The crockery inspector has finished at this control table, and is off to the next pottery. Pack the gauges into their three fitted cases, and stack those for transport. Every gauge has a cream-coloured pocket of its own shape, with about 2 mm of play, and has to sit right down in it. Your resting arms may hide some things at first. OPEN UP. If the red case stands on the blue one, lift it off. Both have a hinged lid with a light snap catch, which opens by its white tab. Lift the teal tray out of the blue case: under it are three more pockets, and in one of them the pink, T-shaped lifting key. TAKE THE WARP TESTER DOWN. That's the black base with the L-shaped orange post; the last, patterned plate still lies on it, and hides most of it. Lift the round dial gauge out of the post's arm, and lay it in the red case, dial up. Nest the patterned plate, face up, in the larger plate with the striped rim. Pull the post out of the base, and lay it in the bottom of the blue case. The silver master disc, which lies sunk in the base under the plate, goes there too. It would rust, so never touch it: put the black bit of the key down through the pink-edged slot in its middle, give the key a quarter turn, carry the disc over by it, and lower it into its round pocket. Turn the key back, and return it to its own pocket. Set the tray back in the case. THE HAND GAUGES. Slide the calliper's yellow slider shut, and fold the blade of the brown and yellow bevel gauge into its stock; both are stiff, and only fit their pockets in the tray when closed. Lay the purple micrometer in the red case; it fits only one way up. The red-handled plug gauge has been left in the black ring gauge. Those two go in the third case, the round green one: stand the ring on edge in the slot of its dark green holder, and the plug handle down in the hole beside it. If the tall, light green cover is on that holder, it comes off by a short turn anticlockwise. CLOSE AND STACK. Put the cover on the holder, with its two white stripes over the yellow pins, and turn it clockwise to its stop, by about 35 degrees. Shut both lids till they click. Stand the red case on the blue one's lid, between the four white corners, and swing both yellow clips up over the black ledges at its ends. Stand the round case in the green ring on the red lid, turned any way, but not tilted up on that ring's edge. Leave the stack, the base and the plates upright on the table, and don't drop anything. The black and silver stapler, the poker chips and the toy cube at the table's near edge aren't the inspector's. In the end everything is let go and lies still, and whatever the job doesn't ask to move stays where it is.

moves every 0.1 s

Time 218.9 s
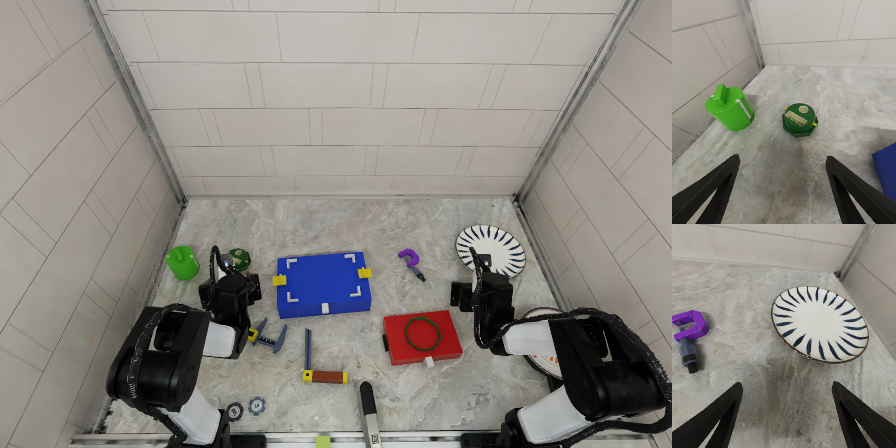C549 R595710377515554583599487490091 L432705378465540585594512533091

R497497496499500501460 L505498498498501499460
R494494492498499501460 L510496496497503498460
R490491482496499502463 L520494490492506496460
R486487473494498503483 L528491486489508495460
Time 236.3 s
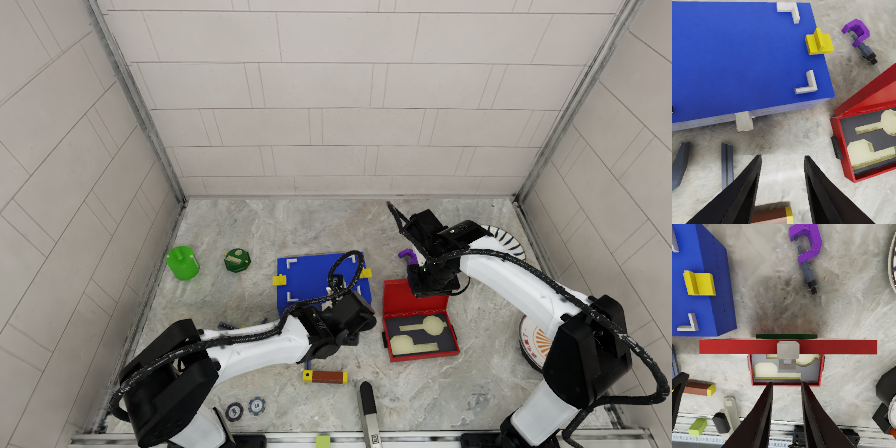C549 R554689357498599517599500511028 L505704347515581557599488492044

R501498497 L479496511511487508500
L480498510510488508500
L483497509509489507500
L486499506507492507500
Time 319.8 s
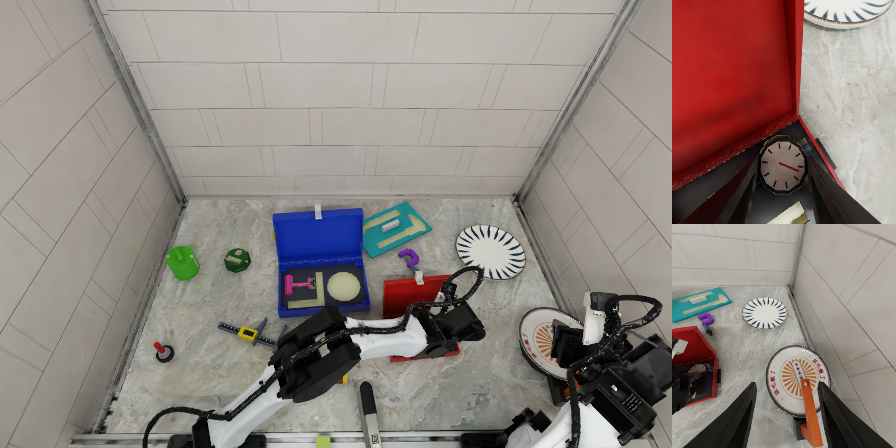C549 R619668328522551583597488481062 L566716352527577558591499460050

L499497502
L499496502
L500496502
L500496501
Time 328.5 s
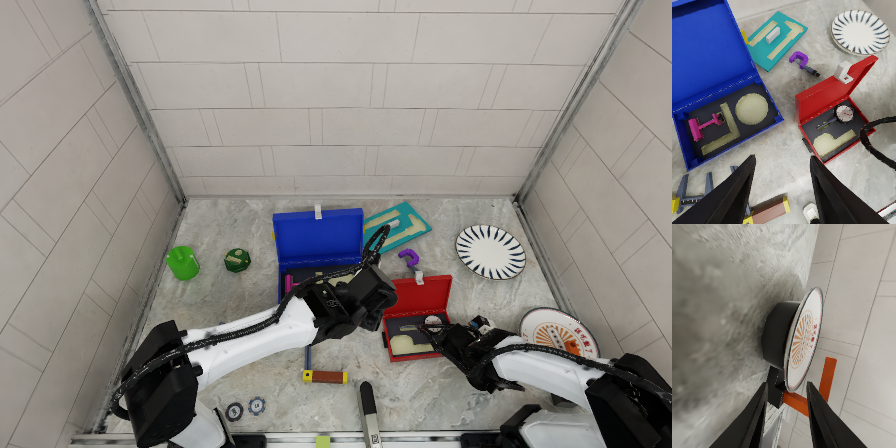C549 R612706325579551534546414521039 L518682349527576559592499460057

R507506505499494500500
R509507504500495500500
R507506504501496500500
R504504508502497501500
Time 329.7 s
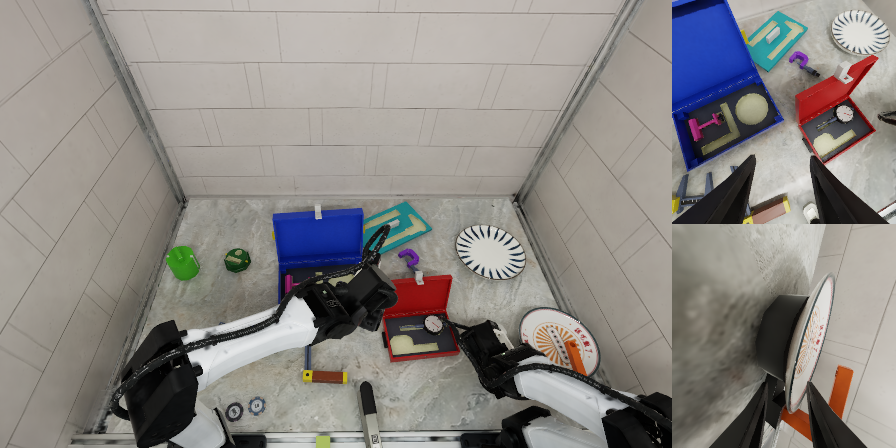C549 R620711325579551534546414523039 L518682349527576559592499460057

R498501505503499501500
R498501505503499501500
R498501504
R498501504
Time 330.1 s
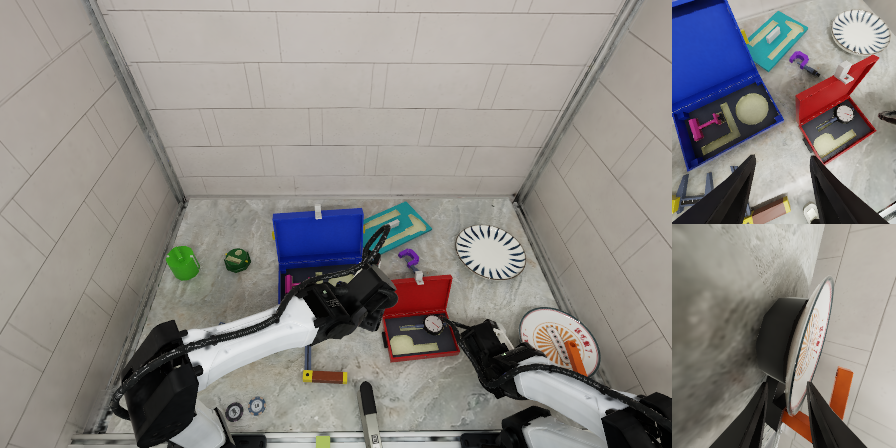C549 R620711325579551535546414522039 L518682349526576559592499460057

R499500503
hold
hold
hold
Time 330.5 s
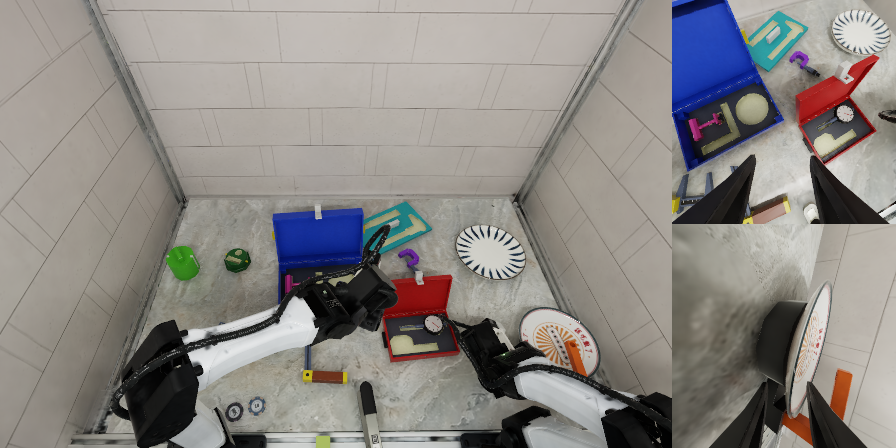C549 R619711326578551536546414522039 L518682349526576559592499460057

hold
R500500499500500500462
R500500499500500500462
R500500499500500500484
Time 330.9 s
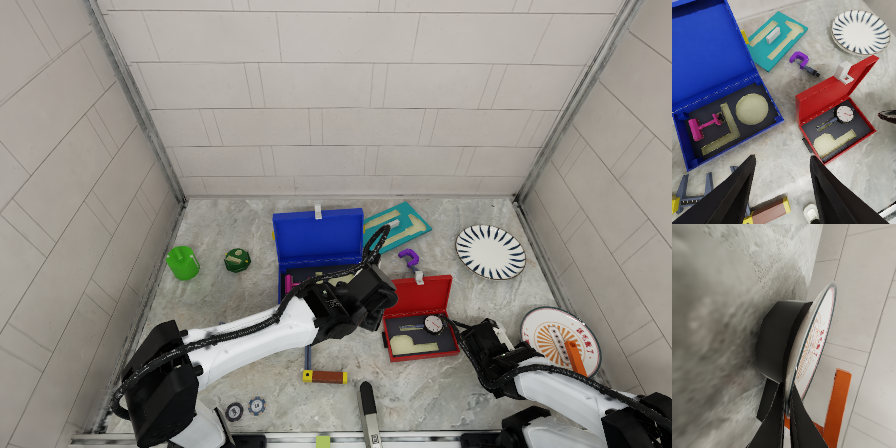C549 R619711326578550536546414522004 L518682349526576559592499460057

hold
hold
hold
hold
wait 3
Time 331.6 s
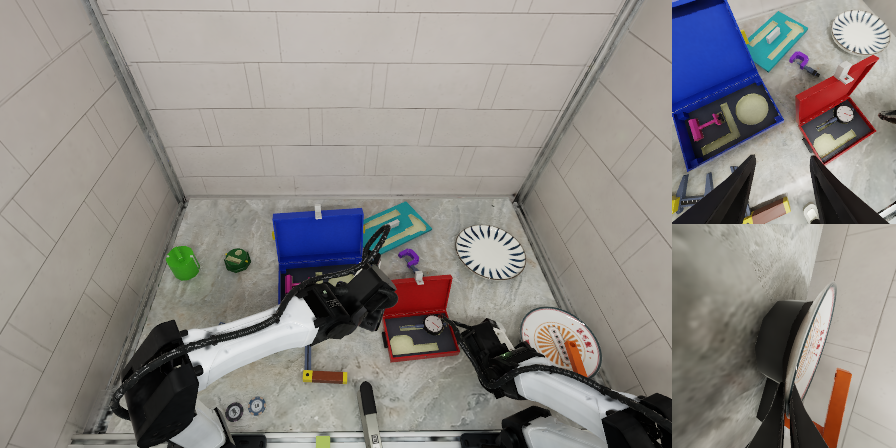C549 R619711326578551536546414522004 L518682349526576559592499460057

R501497498498500500497
R501493496497500500497
R501488497
R500484500
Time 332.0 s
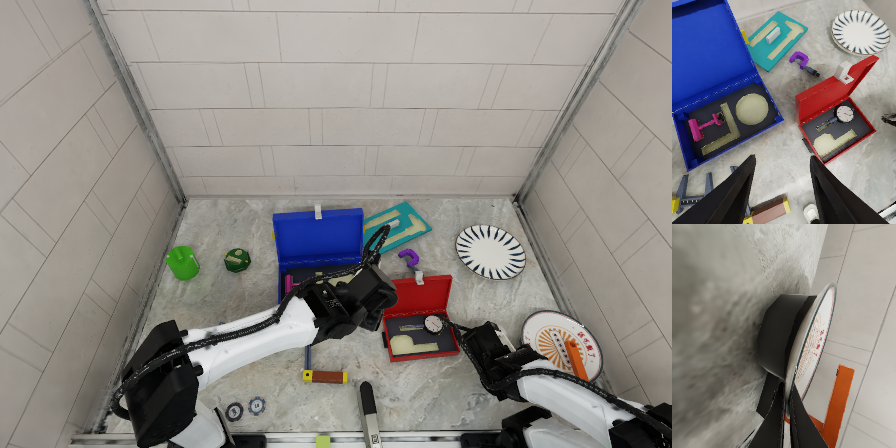C549 R620711324578553534547415525004 L518682349526576559592499460057

R490483516504497503497
R481482532510493506497
R480483536512493507497
R476482540514490508497
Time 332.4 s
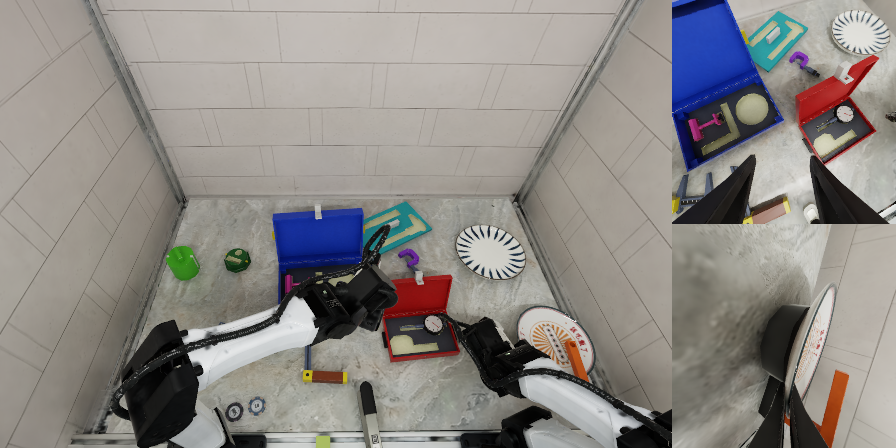C549 R617709327573556538550417525004 L518682349526576559592499460057

R471479542515489509497
R464476547516486511497
R460473551517485513497
R469476542515489511497
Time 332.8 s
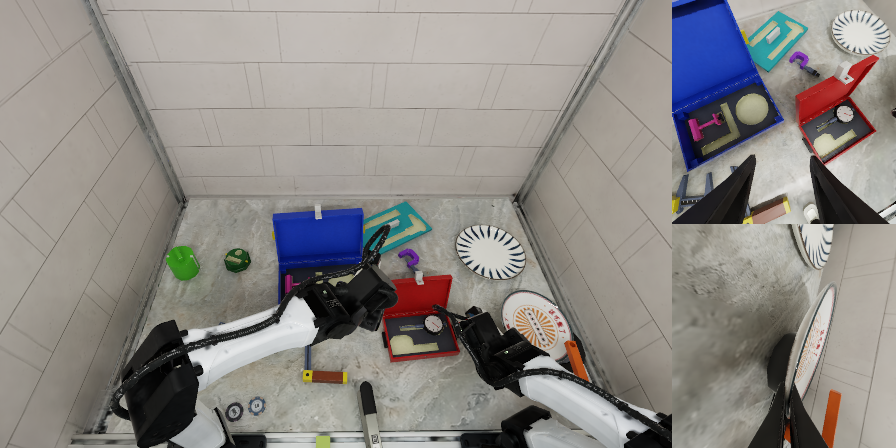C549 R609707335563559550555420525004 L518682349526576559592499460057

R472476545512488509497
R472475550510486508497
R474475549510487508497
R474473555510486508497
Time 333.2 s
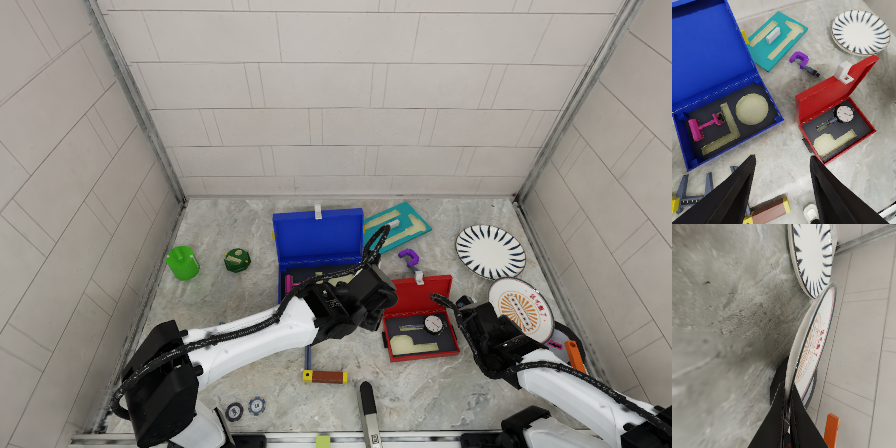C549 R604706343554562557558424529004 L518682349526576559592499460057

R474472558511484507497
R477472553511486506497
R475469558513484505497
R476465562515484504497
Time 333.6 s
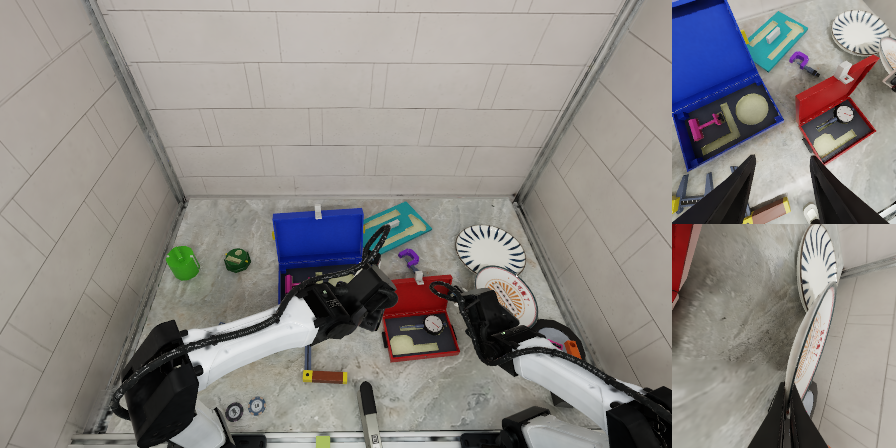C549 R600706352544566561557427538004 L518682349526576559592499460057

R480464557516487504497
R482460561517485503497
R484458566518484501497
R487460558517487501497
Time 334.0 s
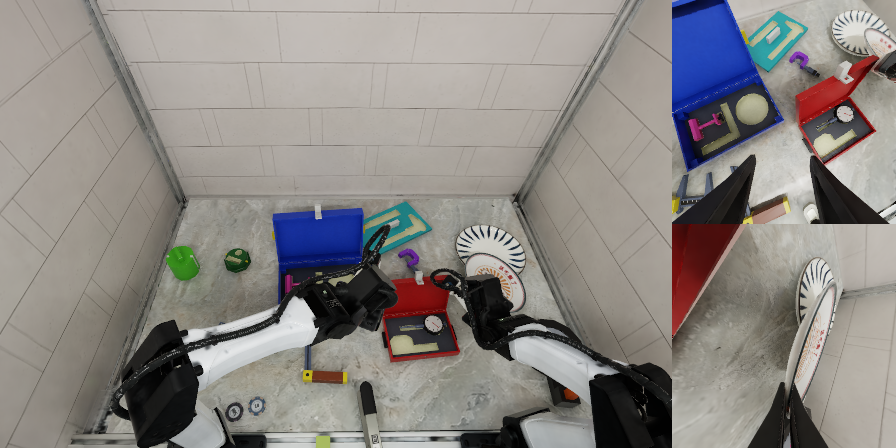C549 R598706362536567565554428544004 L518682349526576559592499460057

R487460548518489501497
R489459552519487499497
R492459564519483497497
R493459560519485498497
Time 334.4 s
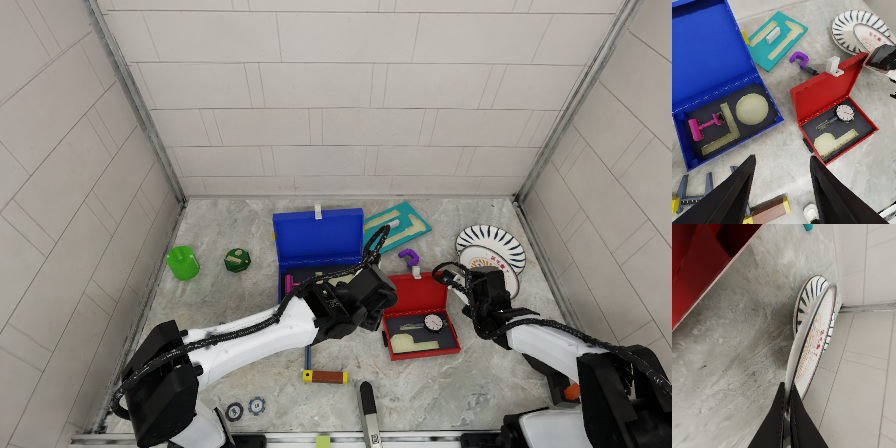C549 R598706369531567568548428550004 L518682349526576559592499460057

R492457552519488498497
R494456555521486496497
R500458565521483493497
R500459559520486495497
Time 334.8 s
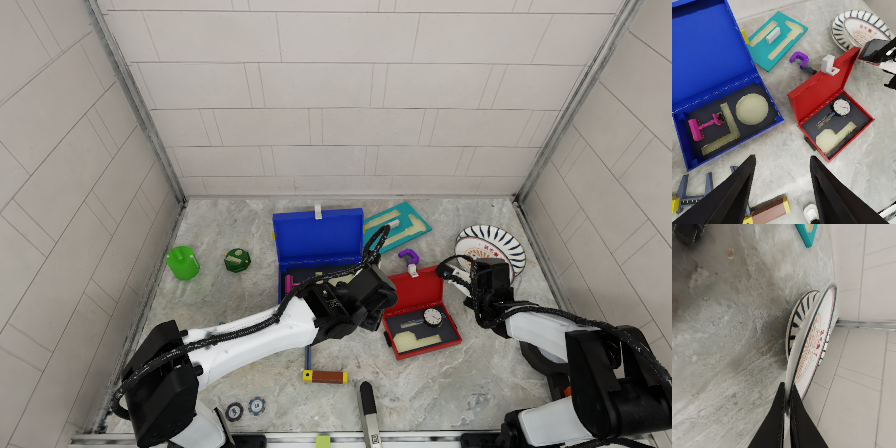C549 R600707377526566571541426554004 L518682349526576559592499460057

R497456549521489496497
R500460547520488494497
R508468551518485491497
R516479550515485489497
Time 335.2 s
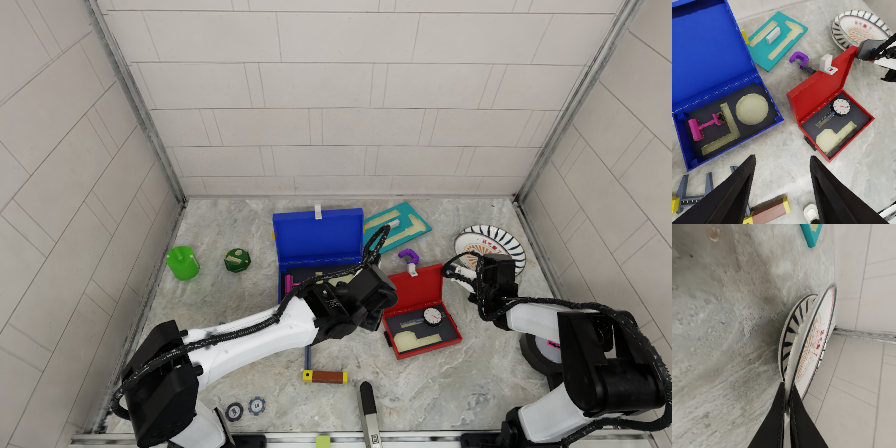C549 R603710382523565572533425557004 L518682349526576559592499460057

R518481545514486488497
R513476543516486489497
R505469540517487492497
R503472534515490494497
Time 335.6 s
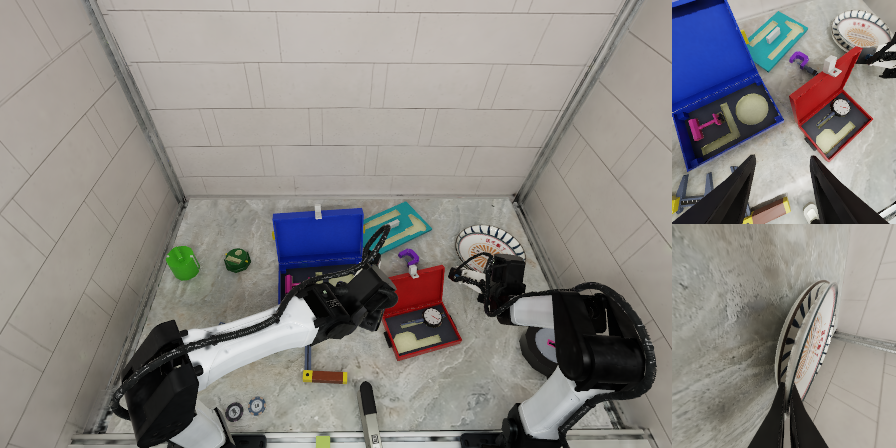C549 R610714385523564573522423560004 L518682349526576559592499460057

R503474531514492495497
R504477529513494496497
R504478528512495497497
R504479525511495497497
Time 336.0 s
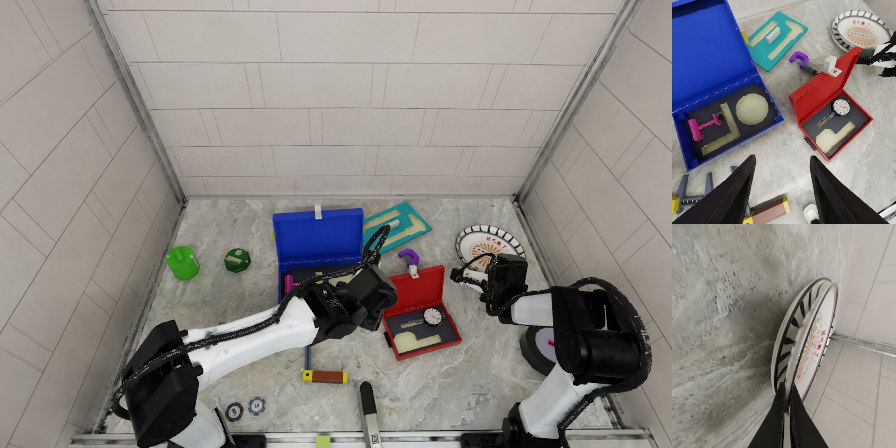C549 R611715387523563574519422560004 L518682349526576559592499460057

R504481524510495498497
R505483523510496498497
R505485522509496498497
R503485521509496498497
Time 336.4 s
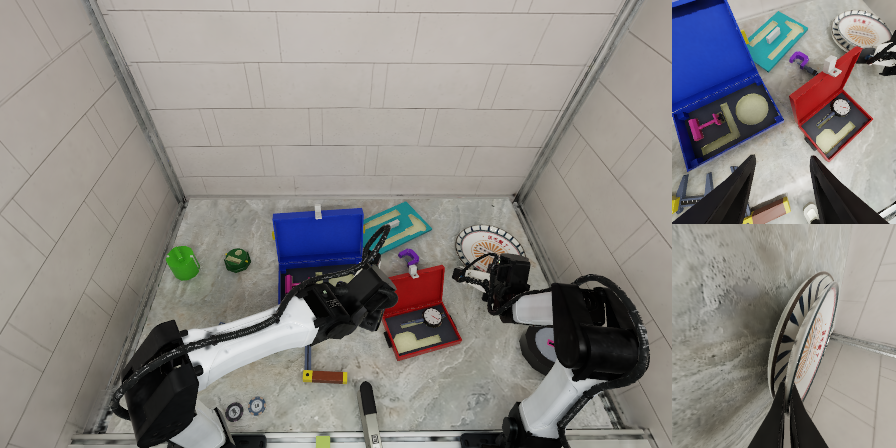C549 R613715388523562575518422560004 L518682349526576559592499460057

R501484520508496498497
R500484519508496498497
R500484519508497499497
R500484519508497499497
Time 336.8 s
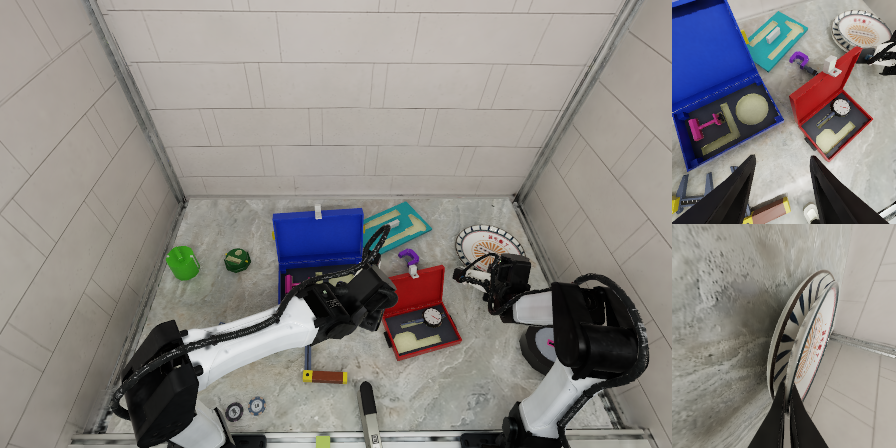C549 R613716388523562575517422560004 L518682349526576559592499460057

R500484519508497499497
R499484517508497499497
R498484514508497499497
R498484512508498499497
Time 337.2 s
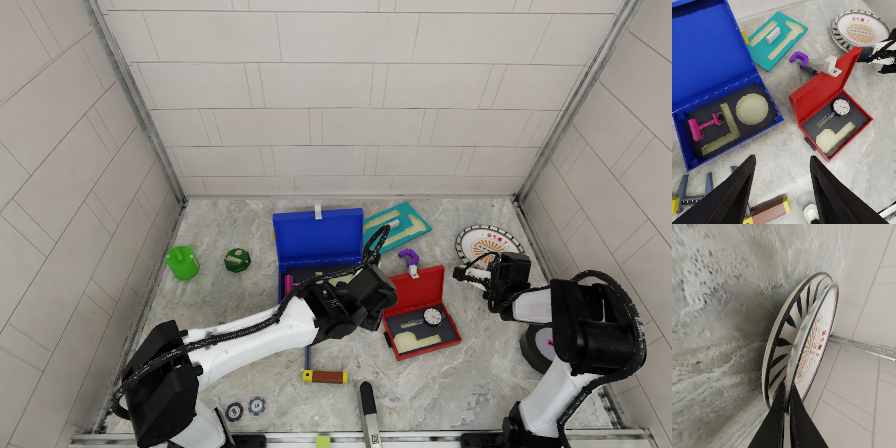C549 R613716390522561576516421559004 L518682349526576559592499460057

R499484511507498499497
R500485510507499499497
R501487508505500499497
R501490505504501500497
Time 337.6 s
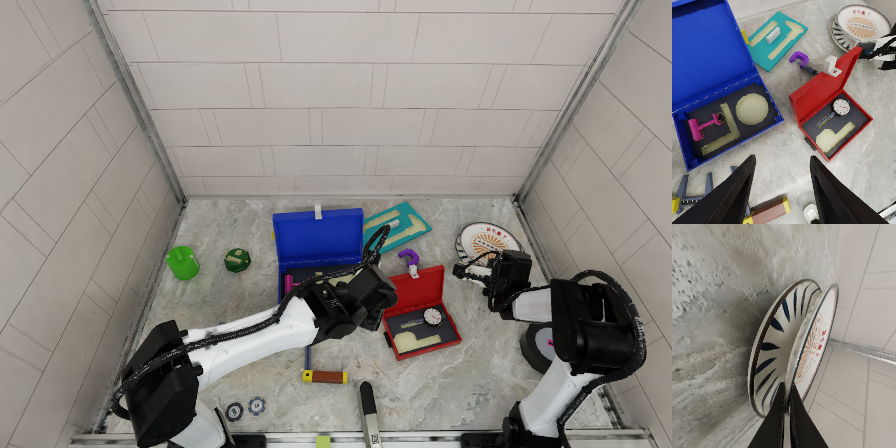C549 R613713392521558579515418556004 L518682349526576559592499460057

R501494502
R501497500
R501498499
R501499499
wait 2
R501499499
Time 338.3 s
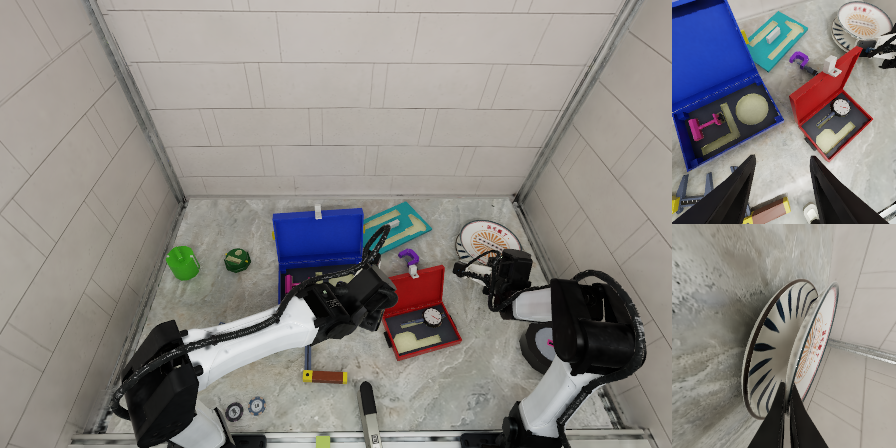C549 R613712393521557580515418555004 L518682349526576559592499460057

hold
hold
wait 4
R501502500501500499497
R501506501502500499497
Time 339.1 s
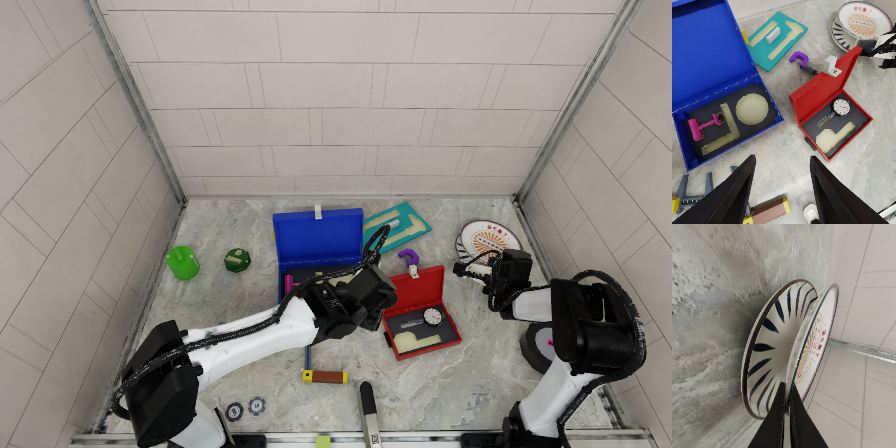C549 R613712393521556580515417554004 L518682349526576559592499460057

R501509501
R501515498
R500523494496500500497
R500528492494500500497
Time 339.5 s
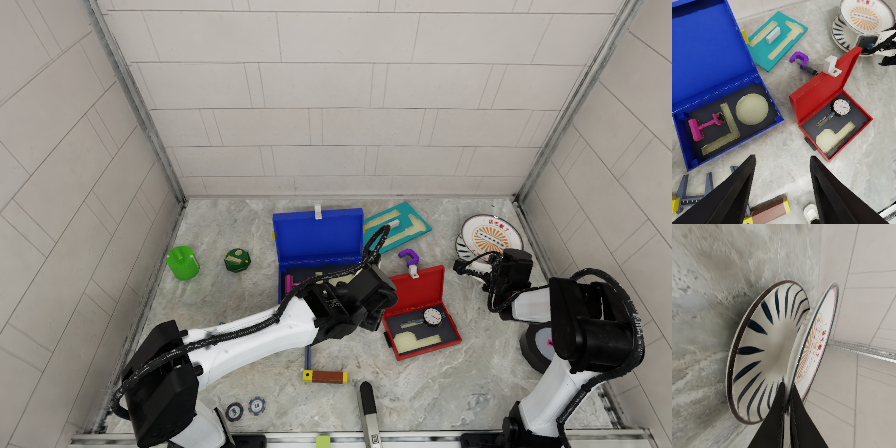C549 R613711395521552583515415550004 L518682349526576559592499460057

R500529491493500500497
R500526492494500500497
R501523492495500500497
R501520492495500500497
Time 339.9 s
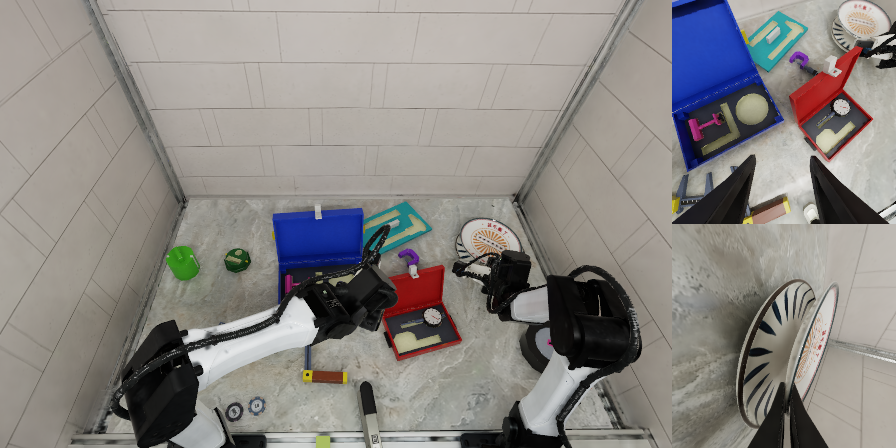C549 R613713394521553582515415551004 L518682349526576559592499460057

R500519493495500500497
R500519493495500500497
R500519493495500500497
R500517493496500500497
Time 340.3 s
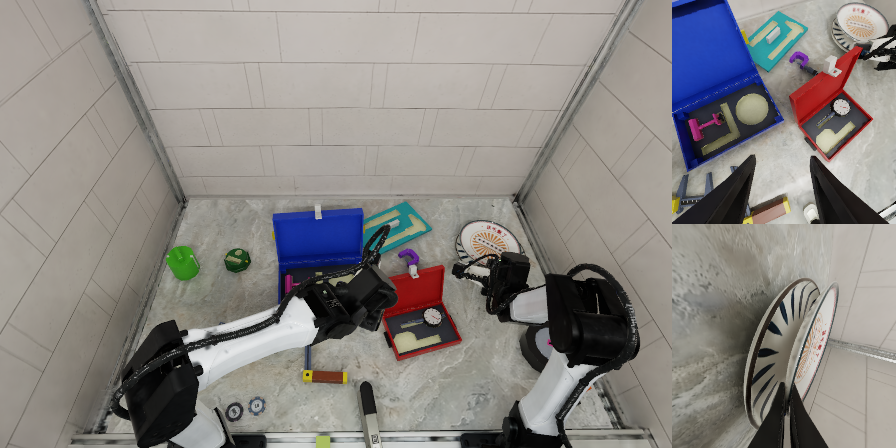C549 R613715393521555581515417553004 L518682349526576559592499460057

R500511495497500500497
R501504498
hold
hold
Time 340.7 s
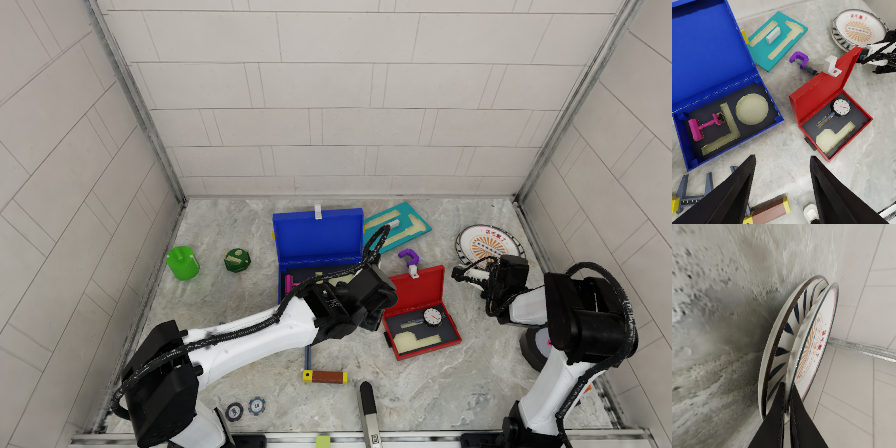C549 R614717392521556580515417554004 L518682349526576559592499460057

hold
hold
hold
R499500500500499500514
R499500500500499500510
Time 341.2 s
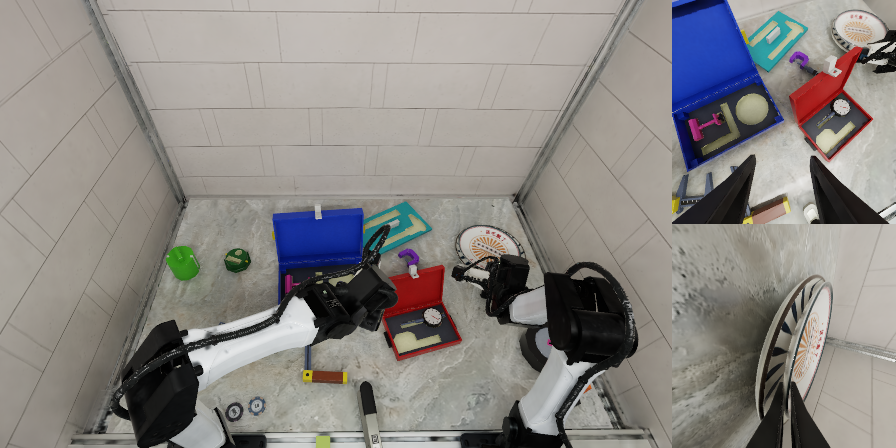C549 R614716393522555581515416553011 L518682349526576559592499460057

R499502499499499500507
R500506496497500500500
R499506496496500500500
R499506496496500500500
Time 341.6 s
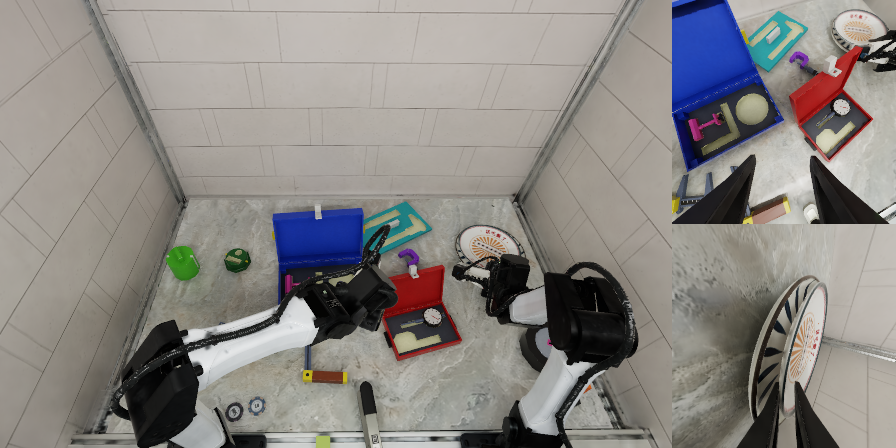C549 R614716393522554581515416552014 L518682349526576559592499460057

R499506496497500500500
R497509487490500502505
R494511477483500504505
R494502477486500503500
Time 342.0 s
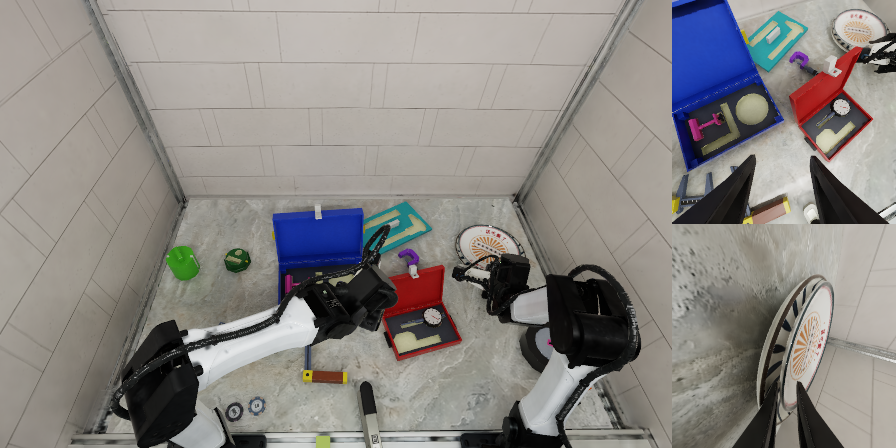C549 R614716391521559578515419557018 L518682349526576559592499460057

R494497478489500503500
R494494478492500503500
R493492477493501502500
R491489470493501502500
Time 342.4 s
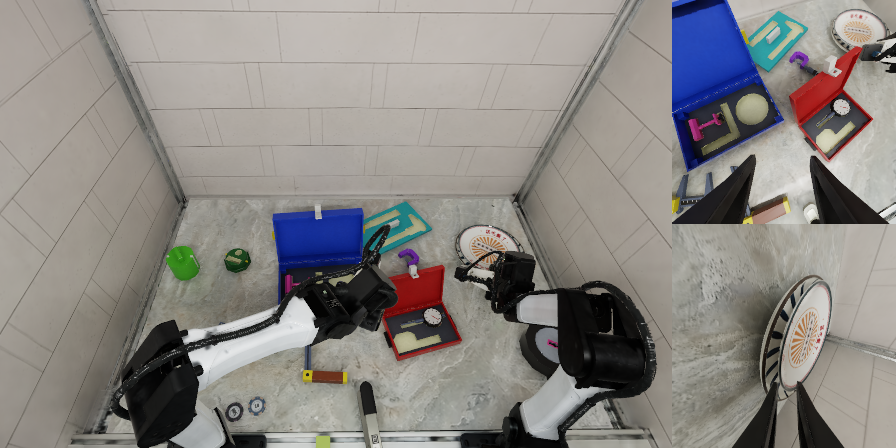C549 R613711387521562576516422560018 L518682349526576559592499460057

R490488464492501502500
R495492458490507507530
R502496456488514512530
R506500452486520516516
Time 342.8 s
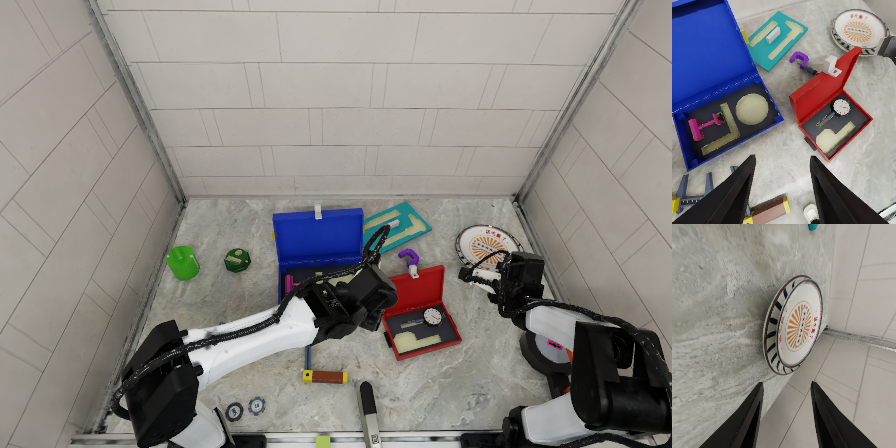C549 R612704378522565573523424561048 L518682349526576559592499460057

R509501448485523519500
R510496446486524520500
R510491447487525520500
R509488448488525520500
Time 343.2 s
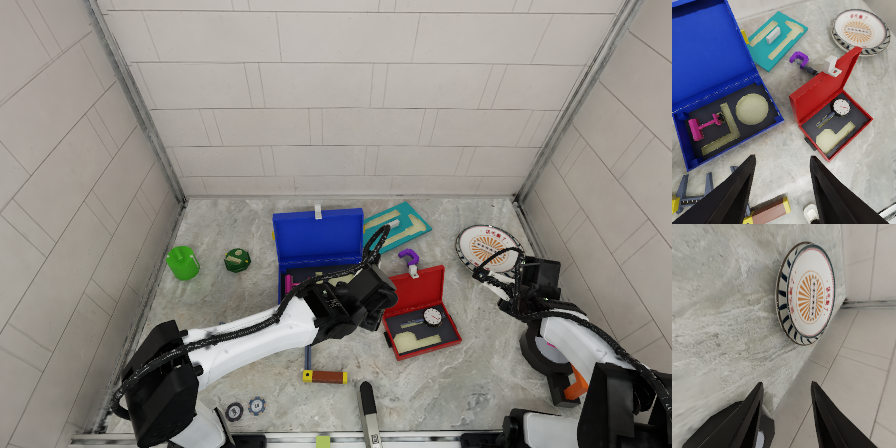C549 R616699365525574562548435559048 L518682349526576559592499460057

R507490448488525520500
R507492445487524521500
R505494444487524522500
R503494445488522522500
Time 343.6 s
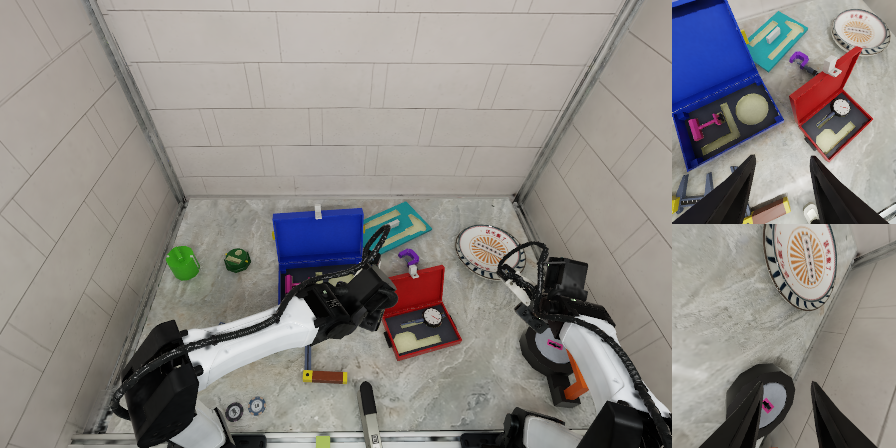C549 R621694354528581552568446548048 L518682349526576559592499460057

R500495447489521522500
R498497448489520522500
R497497449490519522500
R496498450491519522500
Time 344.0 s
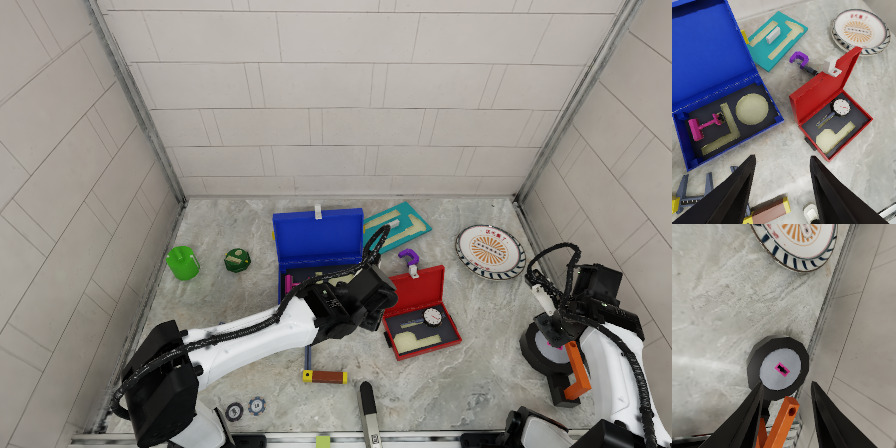C549 R626691338524589540587462531048 L518682349526576559592499460057

R495498451491518522500
R494499453492517522500
R494500454492517522500
R493502456493515521500
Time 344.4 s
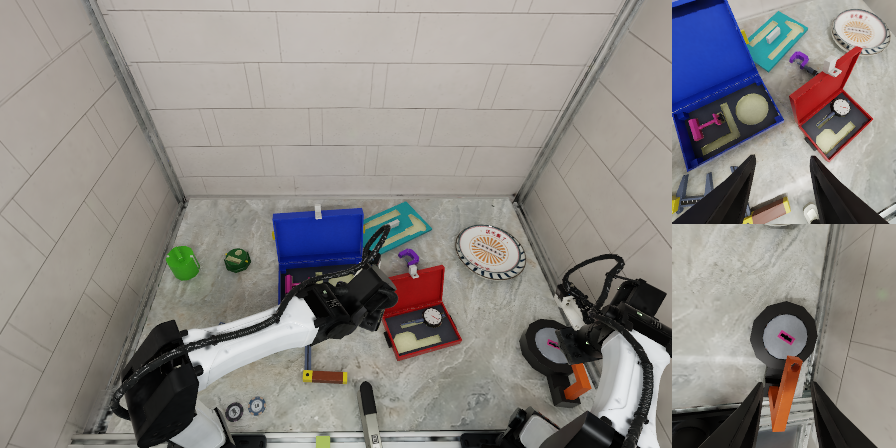C549 R630690325519594530597477510048 L518682349526576559592499460057

R491502462493512520500
R488503469494509518500
R488503476496506516500
R488503481497505514500
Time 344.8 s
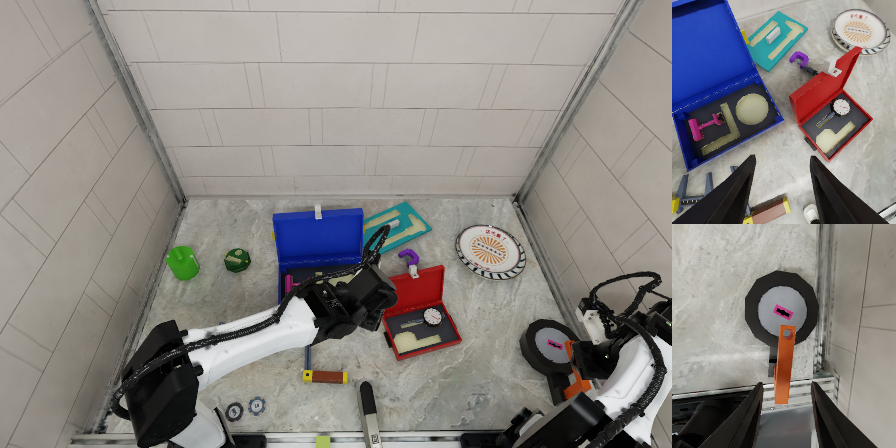C549 R633690315513596524599488497048 L518682349526576559592499460057

R489503485498504512500
R489502489498503511500
R490501491498503510500
R490501491498503510500
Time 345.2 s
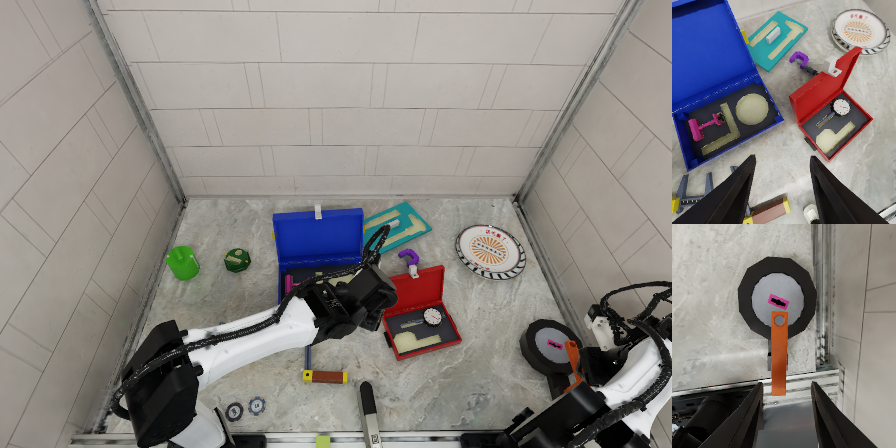C549 R634691312511597522599491491048 L518682349526576559592499460057

R490501491499503509500
R490501491499503509500
R488500494499501509500
R486500497499499509500
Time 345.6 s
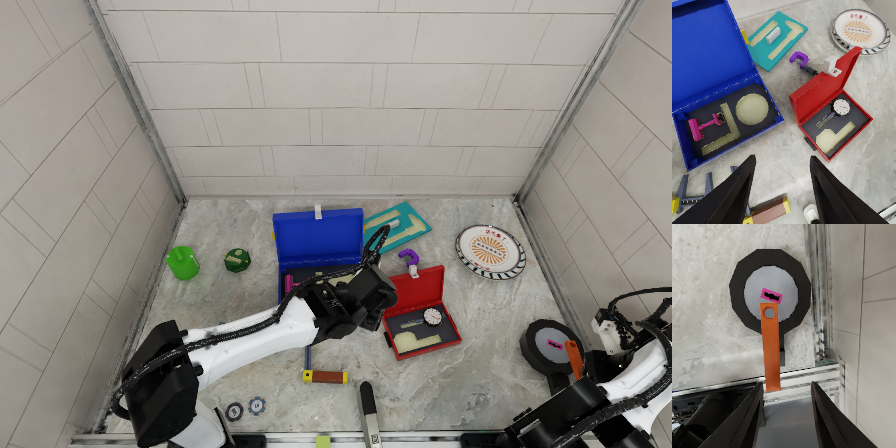C549 R636691310510597521599492487048 L518682349526576559592499460057

R485500498500498508500
R485500498500499508500
R485500499500499508500
R484500499500499508500
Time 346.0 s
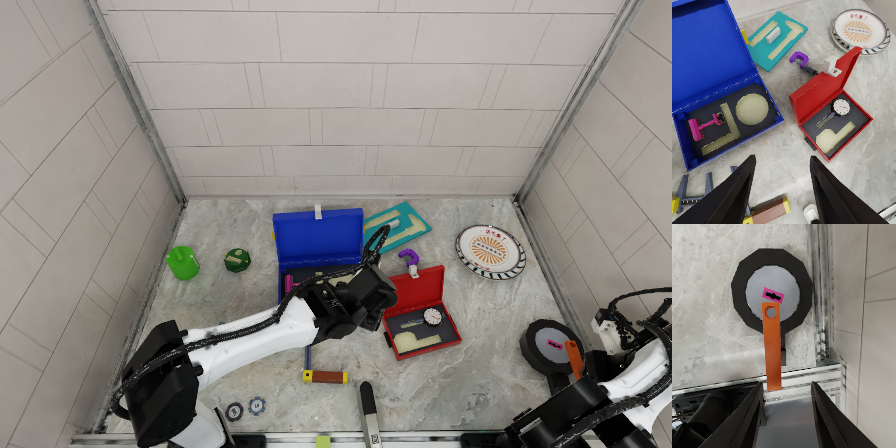C549 R635691310509597521599494487048 L518682349526576559592499460057

R486500499500499507500
R489500498500499505500
R493501499500499504500
R497500499
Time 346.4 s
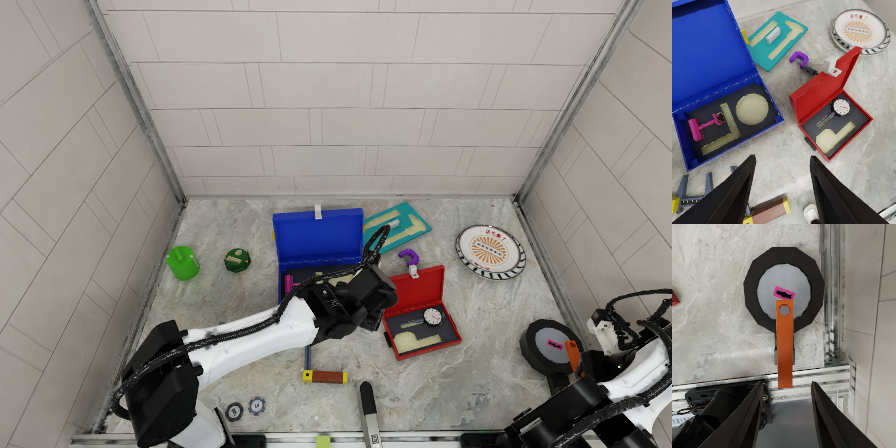C549 R632691310503598521599499488048 L518682349526576559592499460057

R499500500
hold
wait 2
R502506503500500498500
R504511505
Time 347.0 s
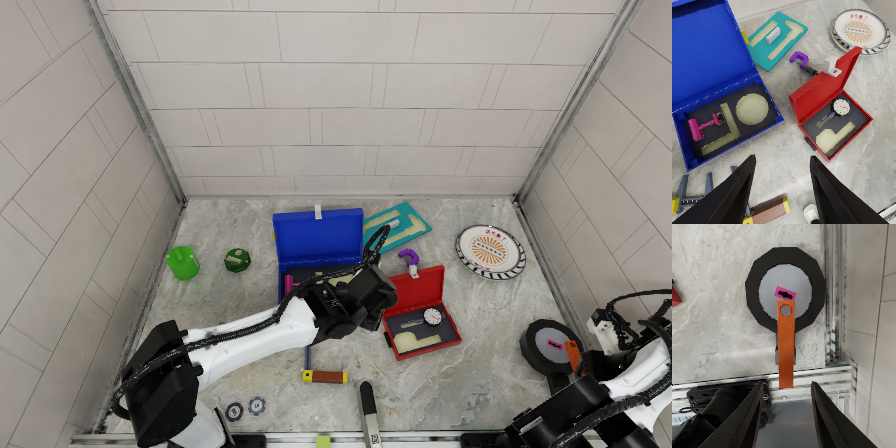C549 R632691310503598522599499489048 L518682349526576559592499460057

R503511504
R502515503
R501517502
R500518502
